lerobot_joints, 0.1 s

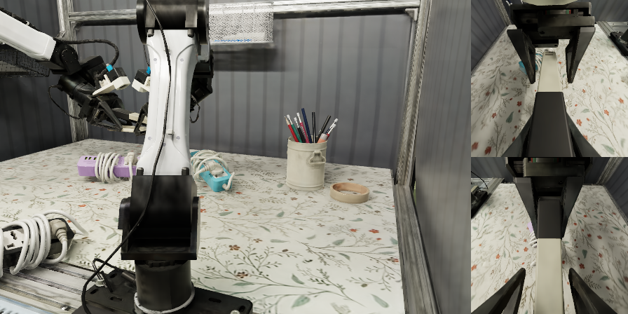R joints 21 122 98 -40 -50 -58, 405 -3 140, -3 81 -58, 100 3 0, 59. L joints -14 116 90 -42 52 64, 407 71 142, 3 -82 -57, -100 -4 0, 36. Camera -300 -512 298, 90 35 -26, 36 -93 0
{"right_j1.pos": 21.3, "right_j2.pos": 122.3, "right_j3.pos": 98.3, "right_j4.pos": -40.0, "right_j5.pos": -49.6, "right_j6.pos": -57.9, "right_grip.pos": 63, "left_j1.pos": -13.7, "left_j2.pos": 116.4, "left_j3.pos": 90.1, "left_j4.pos": -41.8, "left_j5.pos": 52.5, "left_j6.pos": 63.6, "left_grip.pos": 38}

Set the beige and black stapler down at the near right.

{"right_j1.pos": 21.4, "right_j2.pos": 122.3, "right_j3.pos": 98.3, "right_j4.pos": -40.0, "right_j5.pos": -49.6, "right_j6.pos": -57.9, "right_grip.pos": 43, "left_j1.pos": -13.7, "left_j2.pos": 116.4, "left_j3.pos": 90.1, "left_j4.pos": -41.8, "left_j5.pos": 52.4, "left_j6.pos": 63.6, "left_grip.pos": 0}
